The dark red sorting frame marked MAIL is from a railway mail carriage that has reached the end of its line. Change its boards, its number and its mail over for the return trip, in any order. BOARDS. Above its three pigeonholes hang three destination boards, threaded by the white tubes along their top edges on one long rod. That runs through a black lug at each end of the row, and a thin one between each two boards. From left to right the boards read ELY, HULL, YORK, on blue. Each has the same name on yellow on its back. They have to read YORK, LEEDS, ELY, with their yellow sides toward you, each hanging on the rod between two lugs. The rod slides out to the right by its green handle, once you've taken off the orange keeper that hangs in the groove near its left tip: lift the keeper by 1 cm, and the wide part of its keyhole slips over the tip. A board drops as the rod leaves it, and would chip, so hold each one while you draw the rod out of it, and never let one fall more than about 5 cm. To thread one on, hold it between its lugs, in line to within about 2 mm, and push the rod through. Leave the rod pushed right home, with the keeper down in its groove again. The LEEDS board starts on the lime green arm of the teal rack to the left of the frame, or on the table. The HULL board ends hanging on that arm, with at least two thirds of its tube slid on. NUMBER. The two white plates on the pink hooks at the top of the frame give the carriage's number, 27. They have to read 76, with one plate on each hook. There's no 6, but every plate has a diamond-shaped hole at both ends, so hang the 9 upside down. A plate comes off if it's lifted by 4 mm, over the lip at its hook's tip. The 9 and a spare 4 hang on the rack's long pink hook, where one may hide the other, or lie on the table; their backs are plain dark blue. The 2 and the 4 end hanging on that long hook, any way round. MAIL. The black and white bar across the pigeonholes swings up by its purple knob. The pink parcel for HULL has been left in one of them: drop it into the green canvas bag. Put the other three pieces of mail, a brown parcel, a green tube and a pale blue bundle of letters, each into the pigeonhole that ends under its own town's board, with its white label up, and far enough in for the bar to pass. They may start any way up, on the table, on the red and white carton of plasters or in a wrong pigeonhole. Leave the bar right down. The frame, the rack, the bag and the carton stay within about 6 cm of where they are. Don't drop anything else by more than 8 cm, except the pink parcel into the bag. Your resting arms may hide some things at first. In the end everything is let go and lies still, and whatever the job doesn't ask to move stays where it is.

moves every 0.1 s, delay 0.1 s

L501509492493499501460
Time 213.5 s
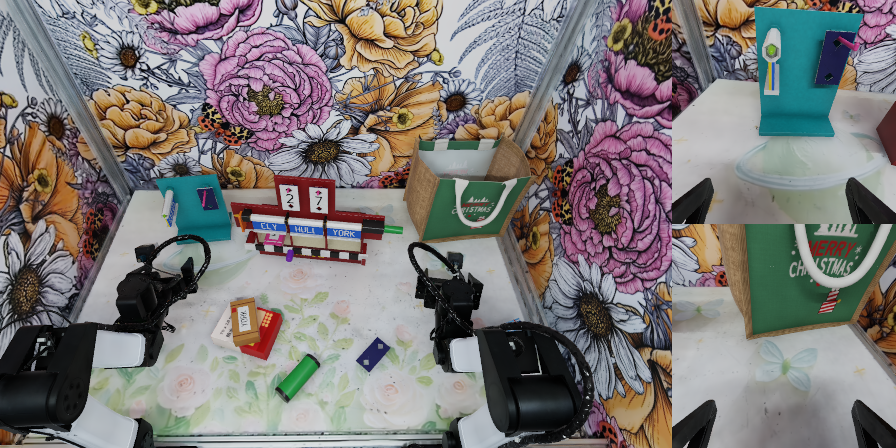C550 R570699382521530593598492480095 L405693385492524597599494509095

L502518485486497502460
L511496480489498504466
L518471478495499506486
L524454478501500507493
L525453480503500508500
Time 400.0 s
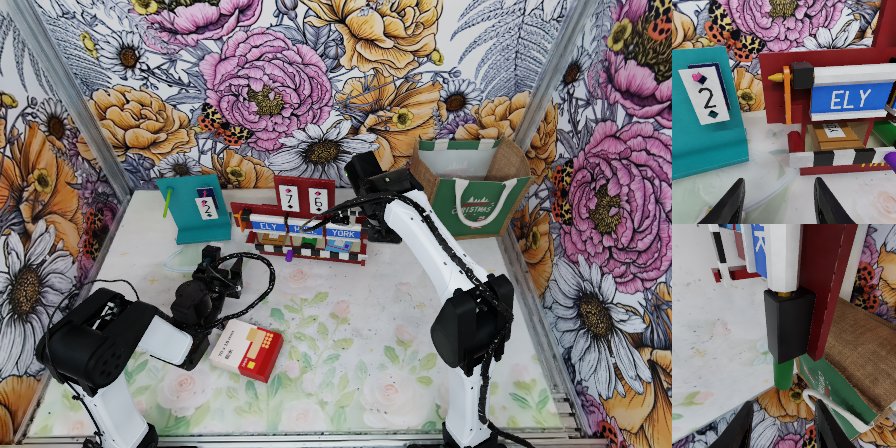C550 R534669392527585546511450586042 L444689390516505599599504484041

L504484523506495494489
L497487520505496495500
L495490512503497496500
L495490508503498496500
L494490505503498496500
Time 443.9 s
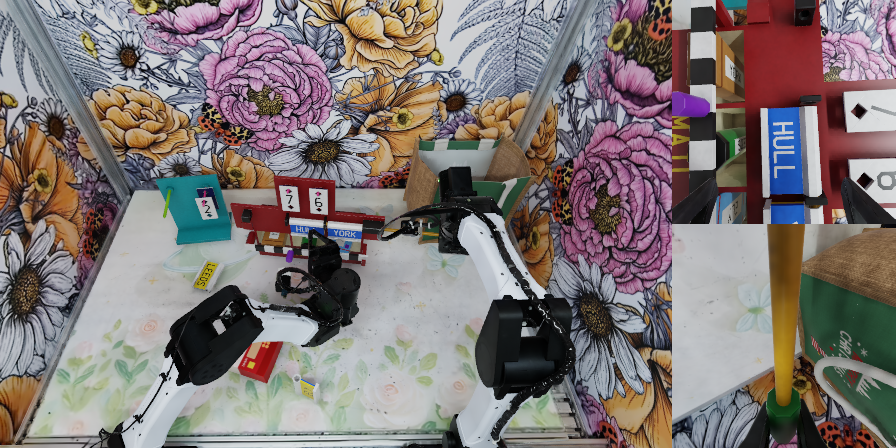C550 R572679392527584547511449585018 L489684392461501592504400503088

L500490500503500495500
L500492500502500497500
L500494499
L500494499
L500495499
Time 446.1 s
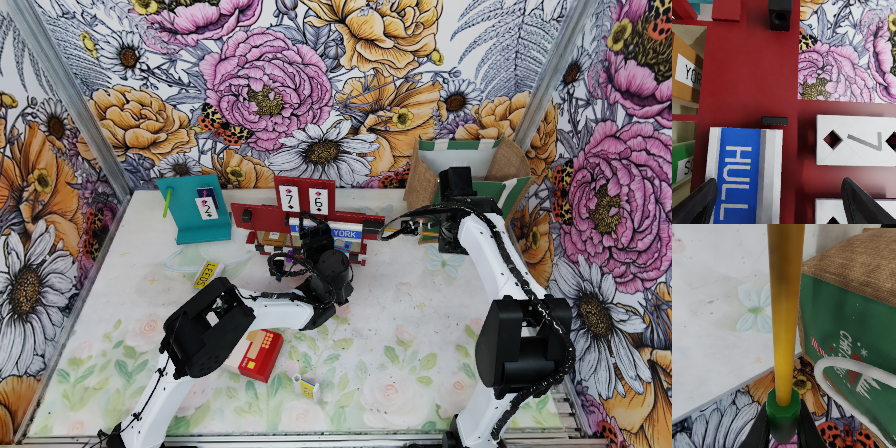C550 R572679392527584547511449585018 L484675400459497591496400495088

L503524510496502504500
L504525506496502504500
L504524506497502504500
L504524505497502504500
L504524505497502504500
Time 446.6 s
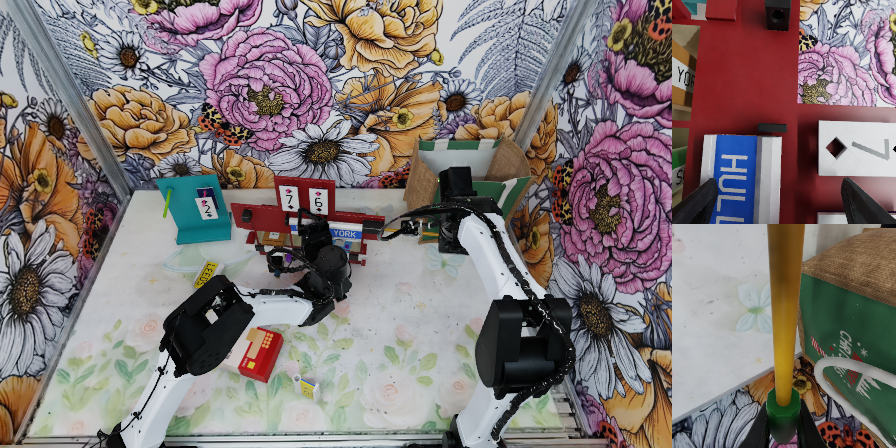C550 R572679392527584547511449585018 L484675401458498591496400495088

L504523505497503504500
L504523505496503504500
L508523497496503505500
L510523488496502504500
L513523487496503505500
L512523488496503505500
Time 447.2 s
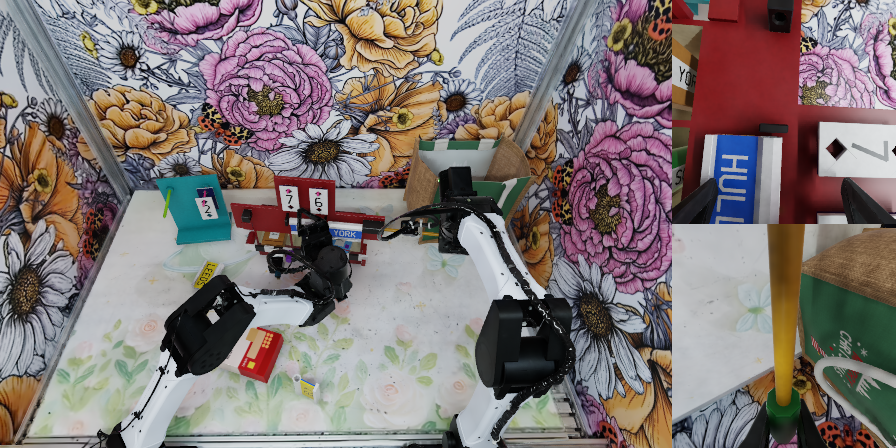C550 R572679392527584548510448585018 L484675401458497591495400495088

L511523489496503505500
L507522492496502505500
L504522494496501505500
L503517495497501504500
L503514495497501503500
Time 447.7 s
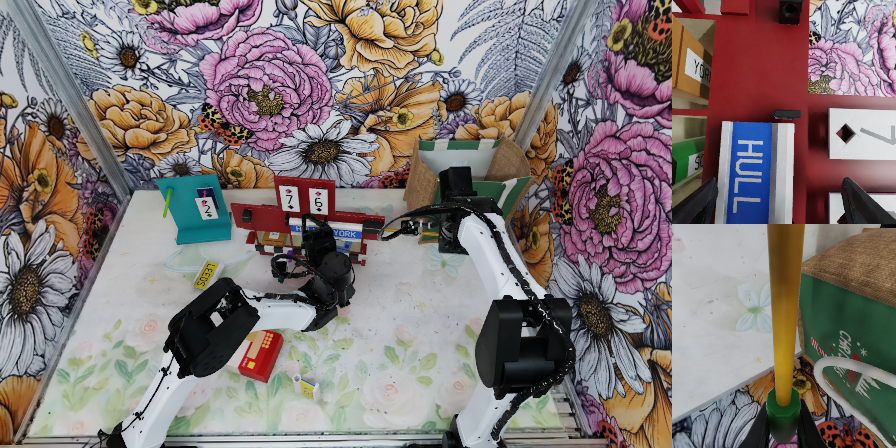C550 R572679392527584548510448585018 L486678399459498591496400496088

L502513495498501503500
L503511495498501503500
L502507497
L501502498
hold
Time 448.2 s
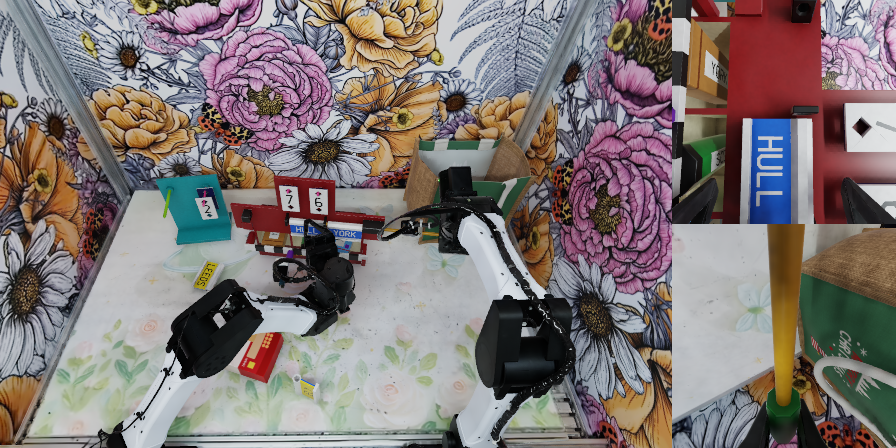C550 R572679392527584548510448585018 L487682398461499592500400499088

L499498500
L499498500
hold
L496499507
L493499513
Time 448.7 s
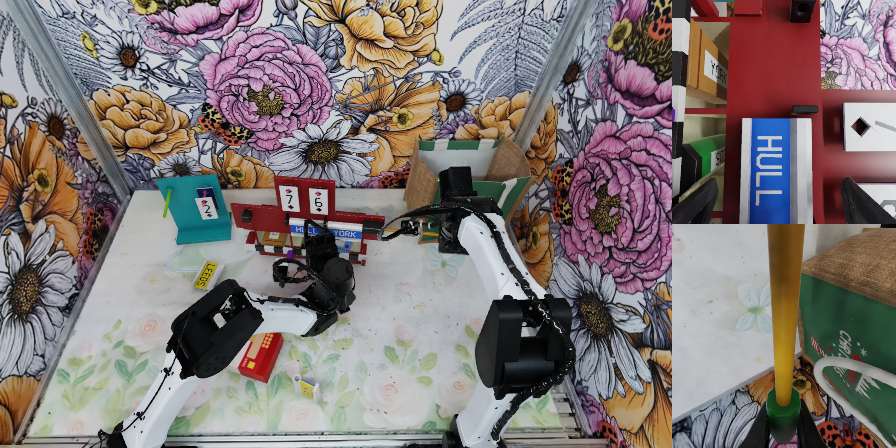C550 R572679392527584548510448585018 L487682398461499592500400498088

L494499516
L495499518500501500500
L494498515500500499500
L494497510500499499500
L496496507
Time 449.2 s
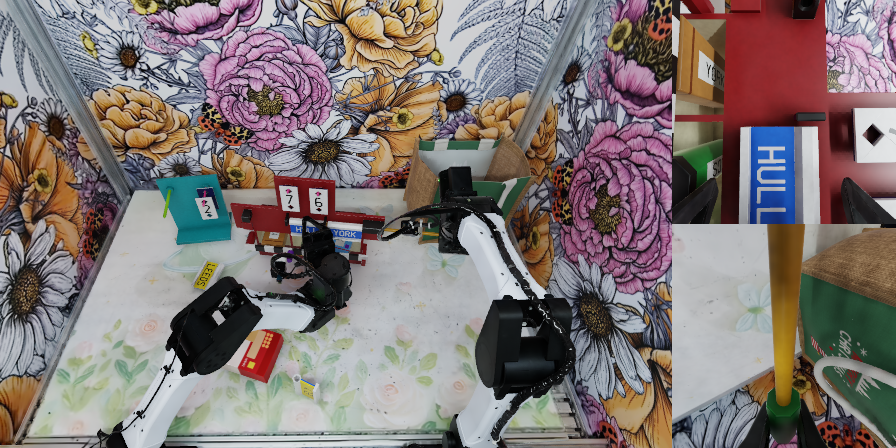C550 R572679392527584548510448585018 L486682401461499592501400499088

L497495506
L497495506501499498500
L497495506502499498500
L497495506502499498500
L498495505501499498500
L499497503
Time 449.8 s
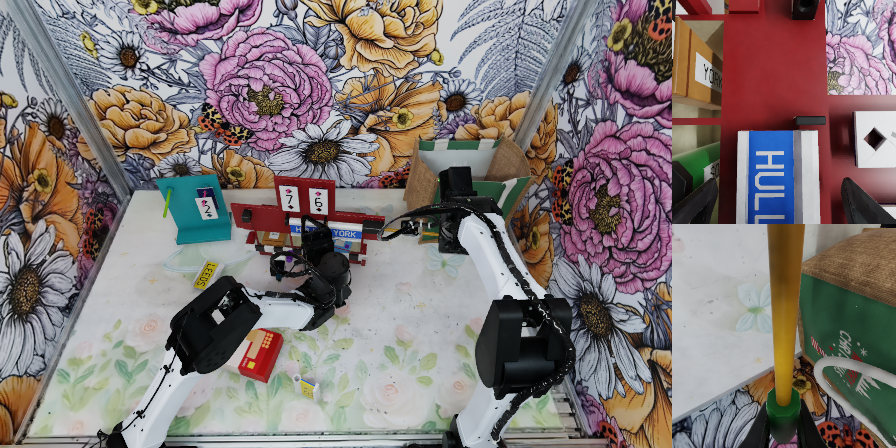C550 R572679392527584548510448585018 L485681402461499592500400499088

hold
hold
L500500500500500500460
L500500500500500500460
L500500500500500500474
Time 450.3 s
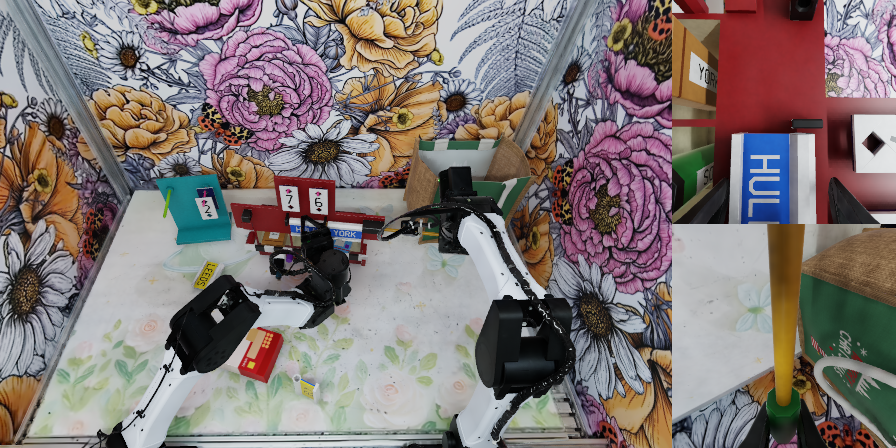C550 R572679392527584547511449585018 L485681403460499592500400499054

L500500500500500500490
L500500500500500500490
L500500500500500499490
hold
hold
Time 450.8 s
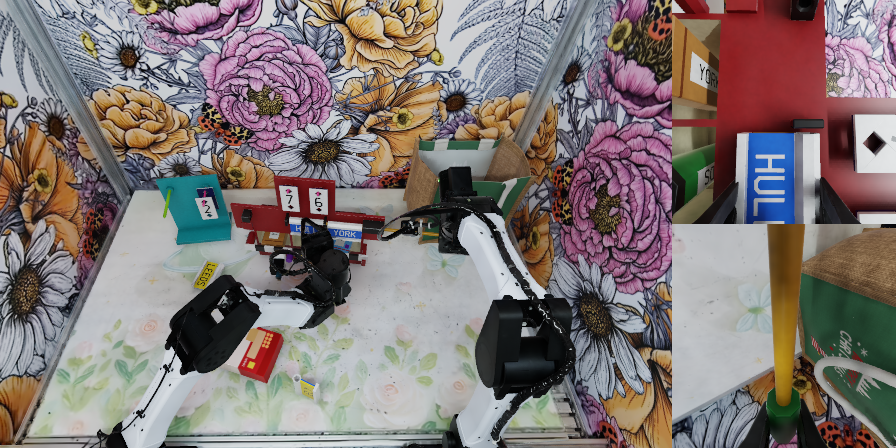C550 R572679392527584547511449585018 L485682403460499592499400499054

hold
hold
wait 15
R510499501500499500490
R521499500500498500490
R529499499
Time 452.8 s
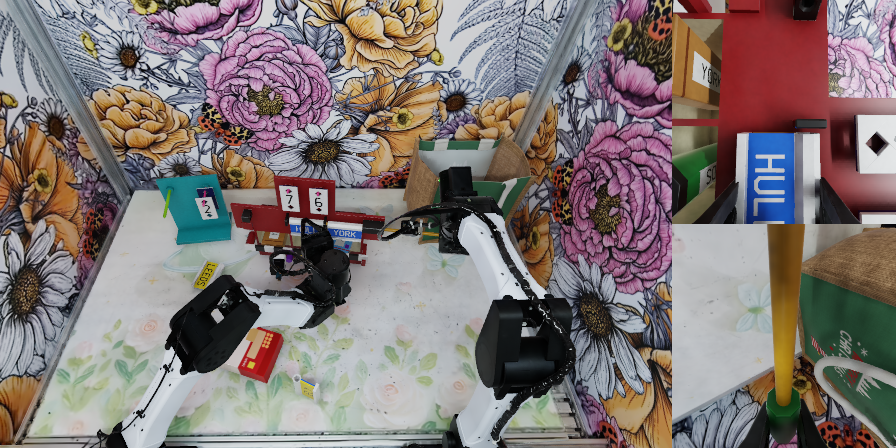C550 R574679392526584547511449585018 L485682403460499592499400499054

R532498499
R531498498
R532498498
R532497498
R533497498
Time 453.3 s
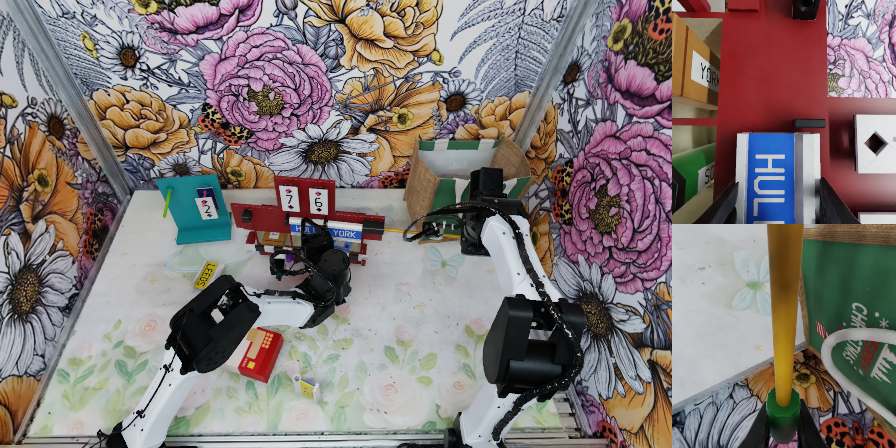C550 R585679391525585546511450586018 L485682403460499592499400499054

R532497498501500498490
R530497499
R526497499501501498490
R520497500502501497490
R515497501501501497490
